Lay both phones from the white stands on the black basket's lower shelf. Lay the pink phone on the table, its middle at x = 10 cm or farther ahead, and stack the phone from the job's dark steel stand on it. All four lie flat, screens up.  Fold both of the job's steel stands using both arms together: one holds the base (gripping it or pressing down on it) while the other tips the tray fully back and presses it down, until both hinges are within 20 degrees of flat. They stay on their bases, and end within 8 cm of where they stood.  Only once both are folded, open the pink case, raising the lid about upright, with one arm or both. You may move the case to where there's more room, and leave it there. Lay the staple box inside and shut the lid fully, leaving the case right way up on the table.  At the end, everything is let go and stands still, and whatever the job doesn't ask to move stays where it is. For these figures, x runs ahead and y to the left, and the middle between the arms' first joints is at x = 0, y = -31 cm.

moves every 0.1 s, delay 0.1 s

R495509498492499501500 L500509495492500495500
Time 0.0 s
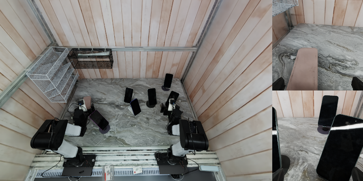C551 R567696378501522598600498499094 L402699375481524595598499520094

R489518496484498502500 L501518491484501490500
R479513498479496502500 L498512488480499484500
R470504501477495501500 L497502488478498480500
R466498502475494500500 L496495487477496479500
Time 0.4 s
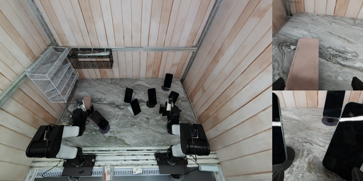C551 R561698379496536593600500505094 L400700373483538591597491522094

R464500500471494499500 L497495482474494478500
R463500499469494498500 L498498475470491478500
R460498499468493497500 L499498470468488479500
R464492503476494497500 L503493462467482482500
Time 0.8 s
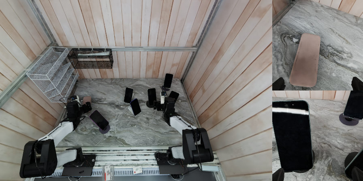C551 R546690384487554583599500516094 L398692371486558580592478532094

R468492507481495497500 L506488456467478485500
R484502501487498497500 L515484447470473491500
R494506497491500498500 L522481441472469496500
R502507494494502498500 L531485437477469503500
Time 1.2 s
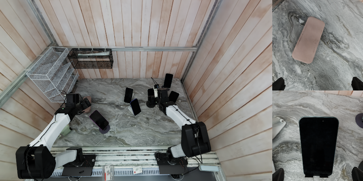C551 R538687386483565574598500521094 L406683363483577561581476553094

R502504496496502499500 L533487438481468508500
L535496441487470512500
L532499446492471515500
R499497501 L530505452498473518500
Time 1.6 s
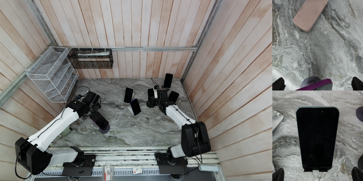C551 R539689385485568572598500520094 L428681349472585545571487569094

R499497502 L530507458503476520500
R499498501 L525511468505483521500
L520511476505490520500
L502502487505493515500
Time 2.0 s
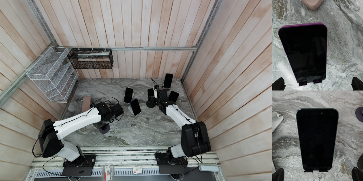C551 R539689385485568572598500519094 L445688338455580540564497577094

L490493494504494511500
L483487498503496509500
L483487498502498510500
L484489498501499510500
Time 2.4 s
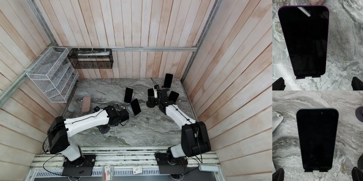C551 R539689385486568572598500519094 L447689337452578540560495580094

L484489498500500510500
L486491497499500509500
L489494497499501507500
L491496497498500506500
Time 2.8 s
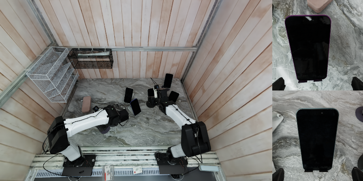C551 R539689385485568572598500519094 L444687337448575541560497580094

L495499497498500504500
L497500498
hold
hold
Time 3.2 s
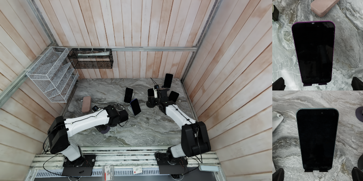C551 R539689385485568572598500519094 L442686336445573540560501580094

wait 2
R498503509502500501500 L500507502497499496500
R496507518504500501500 L499513504494498493500
R494515526504500502500 L495519507493496491500
R494517531504500502500 L493524506492496490500
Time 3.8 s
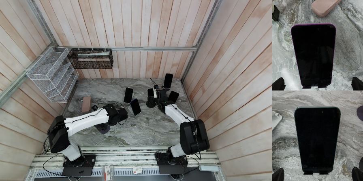C551 R538693388486569571598500519094 L441688339445575537557501582094

R494514530505500502500 L493525504494498492500
R495509528505500502500 L495523504496500493500
R497504522505500502500 L497521504498501493500
R497502518504500502500 L496520504499501493500
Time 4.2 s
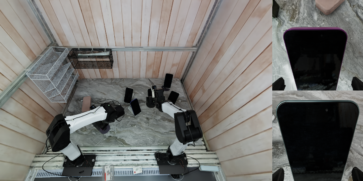C551 R537701395486569571598500519094 L436694341445577531554504584094

R499498512503500502500 L496517502499501494500
R500496508503500501500 L496514500499501495500
R500495505503500501500 L500509500500501495500
R500495505 L502505499500501494500
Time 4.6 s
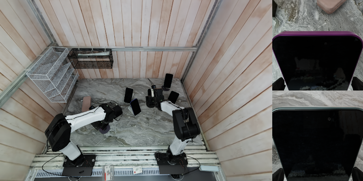C551 R536702397486568572598500519094 L433699342445578530554506584094

R501496504 L504503499500501494500
R501496504 L504502498500501495500
R500496503 L503503497500501495500
R499498502 L503503497500501495500
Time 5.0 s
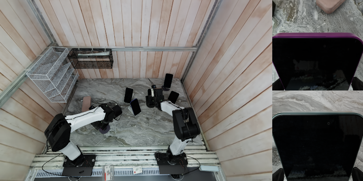C551 R536701397486567573598500519094 L433699342446578531554504584094

L503502497500501496500
L503501498500500497500
L503502499
L501502499
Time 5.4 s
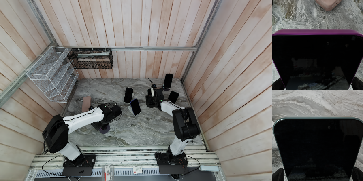C551 R536700398485566573598500519094 L434699342449580531554502584094

hold
hold
hold
hold
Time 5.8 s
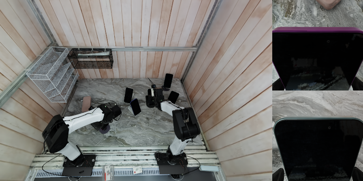C551 R536700398485566573598500519094 L434699341449580531554502584094

R501501500499500500460 L500499500500500500460
R501501500499500500460 L500499500500500500460
R501500500500500500460 L500499500500500500460
R501500499500500500460 L500499500500500500460
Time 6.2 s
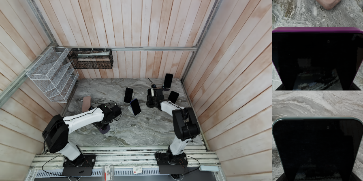C551 R536700398485566573598501519071 L434699341449580531554502584072

R501500499500500500460 L500499500500500500460
R501500499500500500460 L500499500500500500460
R496500497499491500490 L503500503500508500490
R491501495499482500490 L506500507500515500490
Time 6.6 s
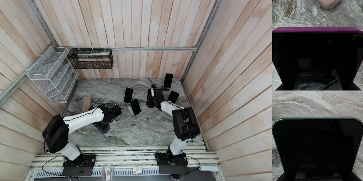C551 R536700398484566573598501521071 L434699341450580531555502583072

R489501493499472500490 L508500509500524500490
R488502491499466500490 L510499511500530501490
R489502490499463500490 L511499511501533502490
R488503489499462500490 L512499511501534502490
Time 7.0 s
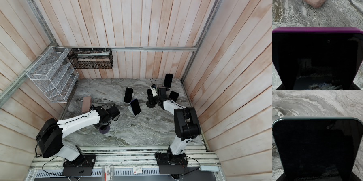C551 R535700398466566566590502544071 L435699342459582541573502568072

R488503487499462500490 L513499510501535502490
R487504484499461500490 L514499510501535501490
R488504482498461501490 L515499508501535501490
R490504480498462501490 L517499508501535500490
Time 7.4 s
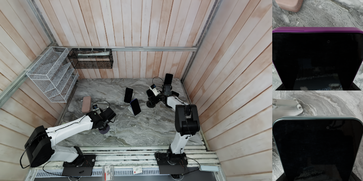C551 R535700398446566552570502571071 L437699343474581552591503541072

R491503478497462502490 L517500507501535500490
R491503476496462502490 L517500507501536500490
R491502476496462503490 L518500506501536500490
R492501476496463503490 L518500504501537500490
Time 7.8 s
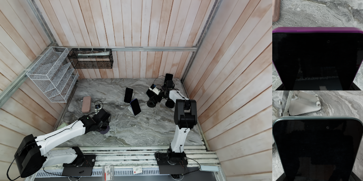C551 R535700398433567532543500590071 L439699343492581557599503510072

R492500481496470504490 L517500503501536500490
R494500486496477504490 L516500502501535499490
R493500484495485504490 L512500502501528499490
R494500482494491504490 L509501503501521499490
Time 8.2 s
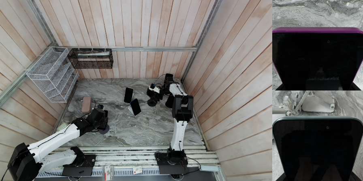C551 R535700400428567517520497598071 L441699343509582556598502481072

R494500480493495504490 L508501503502514499490
R494500482493497505490 L507501504502508499490
R494500483492497504490 L507501504502505499490
R494500484492498504490 L506501504502504499490
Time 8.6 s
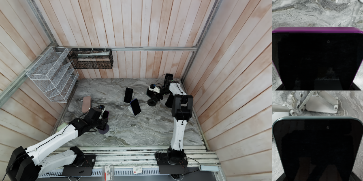C551 R534700399428567515517496598071 L441699342514582555596502472072

R495500486493498504490 L506500504502503499490
R495500490495499504490 L505501504502502499490
R496500494497499503490 L505500504
R497500496498500502490 L504500503
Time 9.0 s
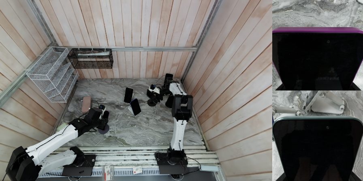C551 R534700396426566511516501599071 L442699343515582556595503470072

R498501498 L503500503
R499501498 L502500503
R499502499 L502500502
R499502499
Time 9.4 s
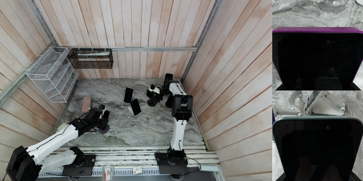C551 R533700396425565511515502599071 L442699343516581556595503470072

hold
hold
hold
hold
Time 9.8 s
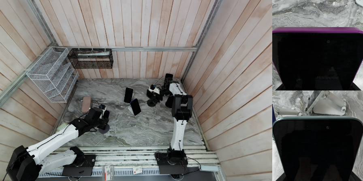C551 R533700395425565510515503599071 L442699344516581556595502470072

hold
R498495501500500501490 L501495504501500499490
R496489502501500502490 L503490509503500498490
R492484503 L505485513503500498490
R489479505503500502490 L508481516503500497490
R491473505503500502490 L507474514503500498490
R493467504504499502490 L505467511504500497490
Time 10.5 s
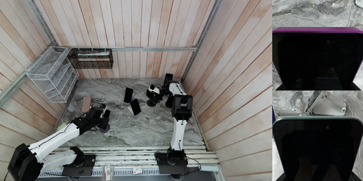C551 R532699395424565510516504599071 L443699345516582555595502470072

R502462502500502499490 L514459502501499495490
R510460498497505496490 L524454494498498493490
R517471490484514487490 L545466483488490489490
R522484481472523478490 L561483474477482486490
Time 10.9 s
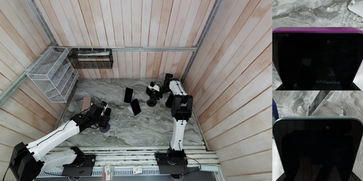C551 R532692396425566509519509598071 L451690343519584551595497469072

R525491479468530472490 L570503474470478488490
R525493480469533468490 L573512476468476491490
R522491481474534466490 L573518480469474495490
R521488483479535465490 L574520481470474498490
